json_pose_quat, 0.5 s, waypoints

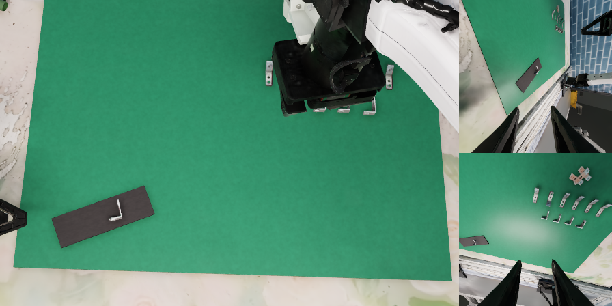R 309 -156 124, -4 6 -100, 18 -98 -7, 46. L 191 176 84, 8 -81 -58, -17 -58 80, 45. Camera 1 -3 854, 32 -8 -94, -4 -100 7
{"right": {"position": [0.309, -0.156, 0.124], "rotation": [0.032, -0.995, -0.090, 0.015], "gripper": 0.046}, "left": {"position": [0.191, 0.176, 0.084], "rotation": [0.455, 0.885, -0.060, 0.074], "gripper": 0.045}}

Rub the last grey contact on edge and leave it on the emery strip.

{"right": {"position": [0.304, -0.153, 0.127], "rotation": [0.035, -0.995, -0.091, 0.015]}, "left": {"position": [0.193, 0.172, 0.098], "rotation": [0.480, 0.871, -0.063, 0.084], "gripper": 0.046}}
